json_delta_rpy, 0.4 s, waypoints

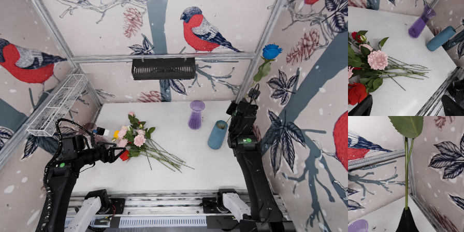R 346 -378 414, 90 -43 -7, -44 -89 -14, 0. L 209 208 247, 56 -67 -49, -49 -74 46, 94. Camera -120 -74 871, 64 1 -77, -1 -100 -2

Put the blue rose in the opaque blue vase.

{"right": {"position": {"x": 4.4, "y": 11.1, "z": -60.6}, "rotation": {"roll": -0.2, "pitch": -4.7, "yaw": -0.4}}, "left": {"position": {"x": -0.3, "y": 0.1, "z": 0.0}, "rotation": {"roll": -0.6, "pitch": 0.5, "yaw": 0.3}}}
